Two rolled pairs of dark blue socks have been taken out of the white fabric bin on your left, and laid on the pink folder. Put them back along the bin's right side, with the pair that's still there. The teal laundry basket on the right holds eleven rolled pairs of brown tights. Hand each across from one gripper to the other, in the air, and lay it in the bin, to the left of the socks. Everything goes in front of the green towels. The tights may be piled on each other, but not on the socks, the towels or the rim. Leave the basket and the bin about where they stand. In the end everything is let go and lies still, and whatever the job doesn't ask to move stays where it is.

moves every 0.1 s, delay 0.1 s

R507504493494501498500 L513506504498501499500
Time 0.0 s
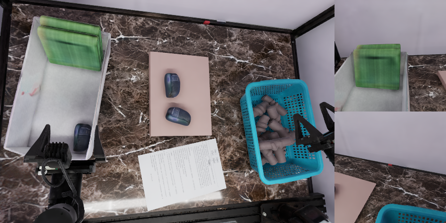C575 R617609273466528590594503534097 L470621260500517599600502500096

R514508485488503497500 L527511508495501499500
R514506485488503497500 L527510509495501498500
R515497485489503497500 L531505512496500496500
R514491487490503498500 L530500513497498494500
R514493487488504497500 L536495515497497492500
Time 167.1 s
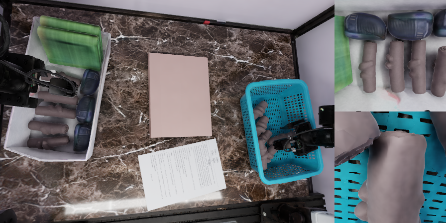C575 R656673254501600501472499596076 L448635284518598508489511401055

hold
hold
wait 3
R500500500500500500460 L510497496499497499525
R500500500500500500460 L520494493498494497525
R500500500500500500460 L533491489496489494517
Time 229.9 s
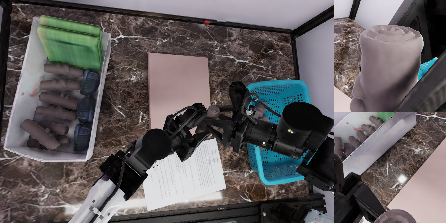C575 R545614267428560534563539567044 L551624260593519533538454419035

L499500499500500500466
L499500499500500500466
L499501500
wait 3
R499500499500500500523
R499500499500500500523
R500500499500500500523
hold
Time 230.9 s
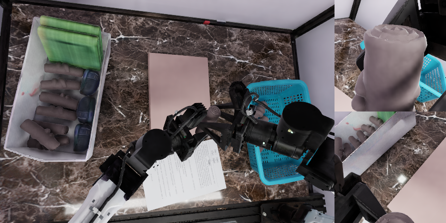C575 R545614266428560534563539567066 L551624260593519533538455419034

hold
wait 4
R510498497499501500500 L486498495
R520495494498502499500 L471496491501500502490
R521495493 L472493491
R526499491495504498500 L466482492506501503490
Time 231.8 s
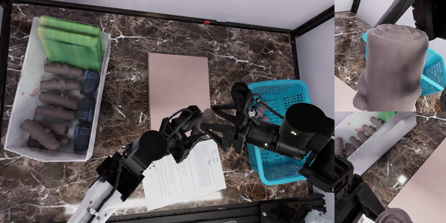C575 R547612265427560534563539567066 L546628258592523533540454421033

R530507493493507496500 L464478492510501505490
R534515492489509494500 L456488488510501510490
R528517494490508494500 L466494489507501509490
R529517494489510494500 L466499491507502512490
R531519495488511493500 L464504492506503516490
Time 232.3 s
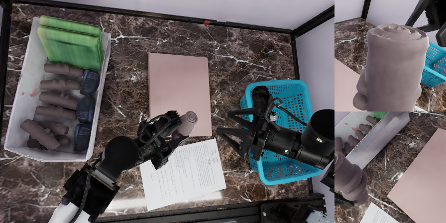C575 R555610263430562535567542561066 L533620257590524537544466417033

R533520495488512493500 L461508492505503517490
R537520496487514492500 L456507493507503520490
R539522495486515492500 L456506492508504521490
R533521495488513492500 L467505493506505518490
R535523495487515491500 L466503496506505519490
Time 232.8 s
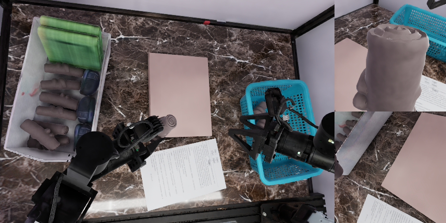C575 R565611261437569536576545547066 L516625257582542540550483415033

R536524494486516491500 L465501497507506521490
R540526494484518490500 L459502499507507524490
R543527493483519490500 L456502499506507526490
R543527493483520490500 L457505499504509528490
R542528492482520490500 L458510499502509529490
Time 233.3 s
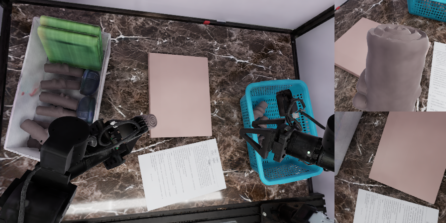C575 R575615260447577535585545527066 L502626259571558540547503412033

R542528491482520490500 L458516500499509530490
R542528491482520490500 L458522500496509531490
R541528490482520490500 L457522499494510531490
R541527489482519490500 L457520500494510530490
R541527488482519490500 L457518500492511529490
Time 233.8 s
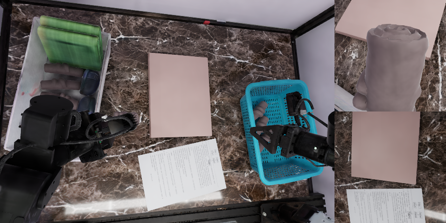C575 R587620259459586531591542501066 L488631262551579534535517408033

R542527488482519489500 L457518499490511529490
R542527488482520489500 L458518499488512528490
R541528487482520489500 L457518498487513527490
R542529487482520489500 L456518496485513526490
R542530486481519489500 L455518496483514525490
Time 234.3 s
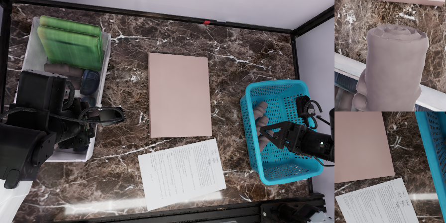C575 R598624258470592525590536476066 L475637267528594521517516403033

R543532485480519489500 L454517495481514524490
R543532485480519489500 L453517495480515522490
R544534483479519488500 L451518493478515521490
R544534483479519488500 L449518492477516519490
R534530484482514489500 L462511489481512514490
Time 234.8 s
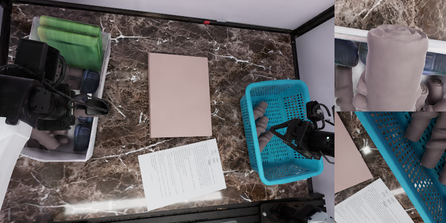C575 R611629256480597516584526453066 L459645272507600502500502400033

R534529484483513490500 L463510487481513512490
R534528483483512490500 L464509486481512511490
R535528483483512491500 L464508489481512509490
R534527483484511491500 L465512488483509508490
R529525483485508492500 L470511485484507506490
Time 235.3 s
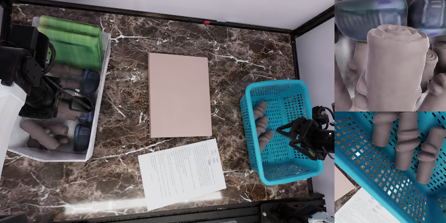C575 R620634255486599509577517439066 L447652274495599487488487402033

R526523484486506492500 L476507483487506504490
R523521484486506492500 L481504485489505503490
R521520484487505493500 L484503486490503503490
R519520484487504493500 L486503487491503502490
R518519484487504493500 L488503487491502502490
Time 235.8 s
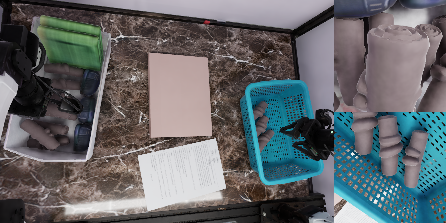C575 R625637254488599505574512434066 L441656274492598482484481403033

R518518485488503493500 L488503488491502502490
R517518484488503493500 L488503488491501502490
R518518484488503494500 L489504489492501502490
R515516484488503494500 L491501489493501502490
R513515485489502494500 L493498490494501502490
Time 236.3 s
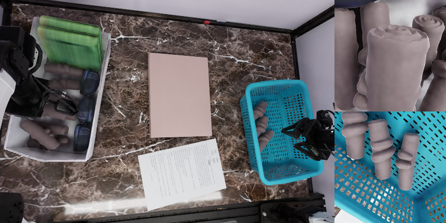C575 R627638254489599504572510431066 L438658273491597479482478404033

R511515485489501494500 L495497490494501501490
R510514485489501494500 L496497489494500501490
R510514485489501495500 L496497489494500501490
R510514485489501495500 L496497489494500501490
R509513487491501495500 L496497490494500501490
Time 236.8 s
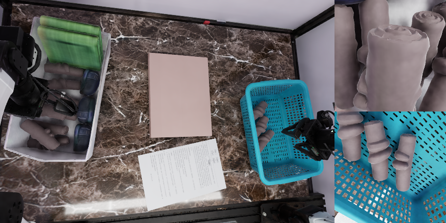C575 R628639253491600501572507431066 L437658273491597479482478404032

R507508490494501496500 L497497490494500501490
R504503495497500498500 L499498491495500501490
R502500499 L500498493496500500490
L501499496
hold
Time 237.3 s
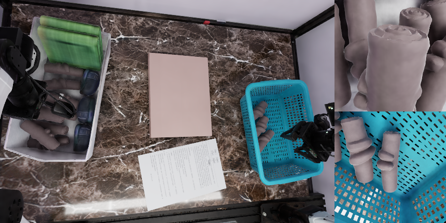C575 R630642250495600495572500430066 L436657271490596474482472406032

R499499502
R499499501
R499499502
R499499502
R499499501
R499499502
R499499501
R498505501500500501484 L500500501501500500526
R497510500500500501484 L500500501501500500526
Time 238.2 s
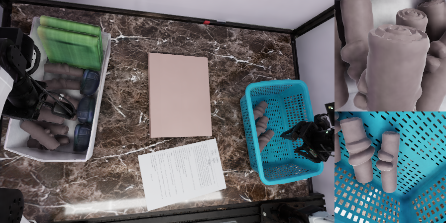C575 R630642250495600495572500430062 L437657270490596473482472406033

R496518498499501502489 L500500501501500500524
R495524496498501503500
R492528496498501504500 L502488504505500500500
R490530498498502506500 L504477507509499499500
R489533498497502506500 L506471510516499497500
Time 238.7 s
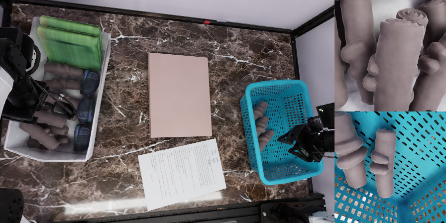C575 R630649248494599491571498430051 L436657270490596473482472406057

R489534498497502507500 L507465512524498495500
R488535498497503507500 L511463514529498493500
R488534498498503507500 L513466514531498491500
R489534499499503507500 L516469522529497487500
R489532499499503506500 L518474525525497484500
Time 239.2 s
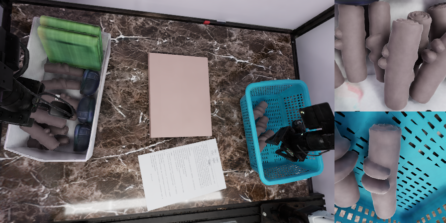C575 R628662246489598486571497429051 L439646272495600499482498402057

R490524500500503505500 L517479525519498485500
R492518502501503504500 L518481521512498486500
R492514501501502504500 L517481517506498488500
R493512500501502503500 L516478516503498489500
R493512498500501503500 L515484513500497490500
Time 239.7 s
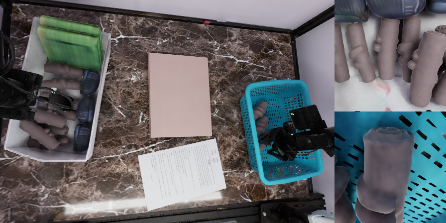C575 R627669246487598486570500428051 L443639281506599515484515402057

R494510497 L514494505496497491500
R494509497 L514497501494498491500
R494509497 L513495501495498492500
R494509497 L513492503496498492500
R494509496 L513493501496498492500
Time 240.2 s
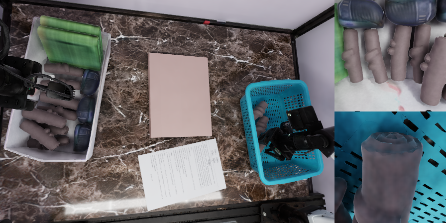C575 R626672246486598487570500428051 L445636284511599511486512402057

R495506496 L511496500497498493500
R495504496 L509498498497498494500
R495503497 L508500497498498495500
R495503496 L508499499499498495500
R495503496 L507499501500498496500
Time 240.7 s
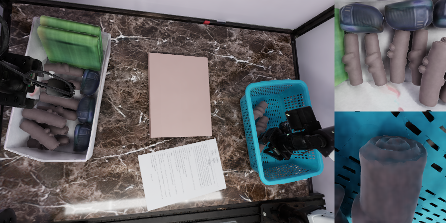C575 R626673247486598487569501428051 L446635283514599508487510401057

R496503496 L507499501500498496500
R497502497 L506500501500498496500
R497501499 L504500501500499497500
R498500499 L502500501
hold
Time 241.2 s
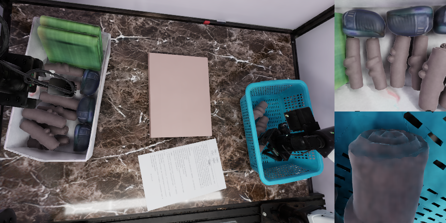C575 R626674246484598486568501427051 L447635283518598508489510401057

hold
hold
hold
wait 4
R500500500500500499460 L512498498502502498523
R500500500500500499460 L524496496504505495523
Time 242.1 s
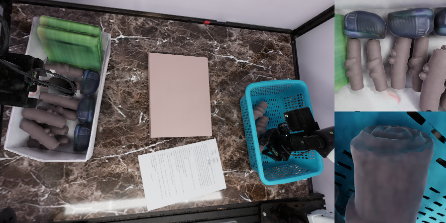C575 R625674245484598486569501427041 L448635284518598508489510401065

R501500500500500499460 L538494493507508490515
R501500500500501500463 L549488491510511487500
R501500500500501500464 L538482495512509489500
R501500500500501500464 L537477499515510487500
L537480500516511486500
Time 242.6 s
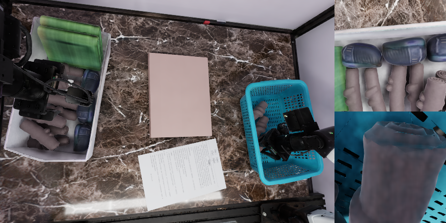C575 R625674245484598486569501427037 L460635280529595509482515403079

R500485501500500502490 L540485497515513484500
R499470502501499504490 L544484497516514484500
R499467502501499504490 L535483500515512486500
R493455506504497509490 L530482501514511488500
R489449508506495513490 L527483501514510488500
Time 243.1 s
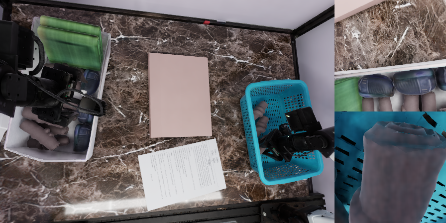C575 R624669245483597485569501428037 L472634279545588514474528407079

R486444507506494516490 L529485498513510488500
R488453505505495514490 L524486497512509490500
R483455504505494515490 L526483498513510489500
R478456503504493517490 L527483498514510488500
R474454505505493519490 L528484497513511488500
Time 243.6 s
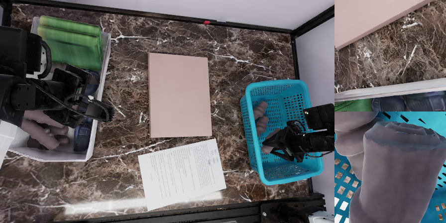C575 R620655246469594487571513431037 L479633278555582516471537412079

R467452507507492522490 L532484496514512486500
R462453506508492524490 L533481497515512485500
R465458505508493522490 L530483496514511486500
R460459506509492523490 L531481496515512486500
R455459507509491525490 L533479496516513485500
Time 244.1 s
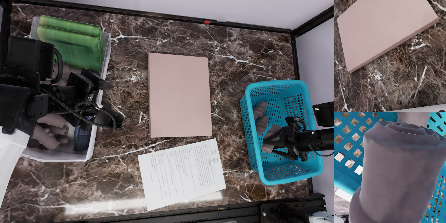C575 R610645248451586487569530435037 L488632277566573516467548419079

R459463508509492522490 L529481495515511486500
R455463510510492524490 L530480494515512485500
R453465512511492526490 L532479494516512484500
R457468513511493524490 L528479495515511486500
R454469514511493525490 L531479494515512485500
